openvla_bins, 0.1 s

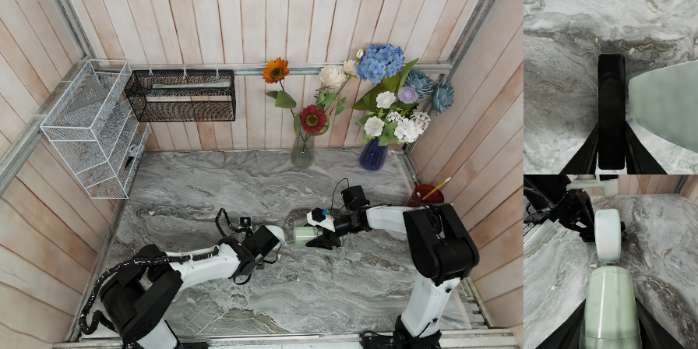R 149 195 915, -86 35 38, -2 -76 65, 56. L -46 254 898, -3 19 98, 100 -4 4, 30. Camera 883, -1 -64 -77

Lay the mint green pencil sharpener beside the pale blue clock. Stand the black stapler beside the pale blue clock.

128 128 128 128 128 128 44 128 128 128 128 128 128 137
